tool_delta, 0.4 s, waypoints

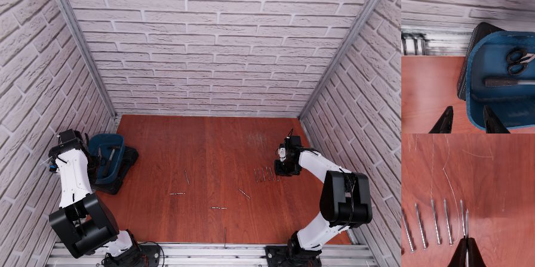R 409 841 447, 6 98 21, 100 -4 -8, 2. L -409 721 354, -21 97 13, -2 -13 99, 36. Camera 887, 2 78 63, 100 -3 0

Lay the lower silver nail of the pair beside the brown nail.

R497517532506504493498 L500500500
